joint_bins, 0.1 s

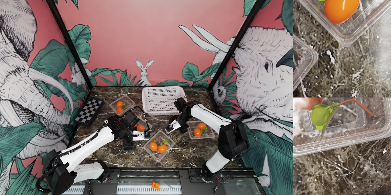R joints 24 96 71 -65 -17 -99, 252 -139 106, -12 27 -96, 85 53 5, 80. L joints -42 69 57 -63 10 45, 154 119 149, 6 -31 -95, -100 -2 -5, 80. Camera -122 61 882, 64 -1 -77, 0 -100 1

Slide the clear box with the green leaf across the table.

130 131 130 127 128 124 215 125 131 131 125 129 130 216
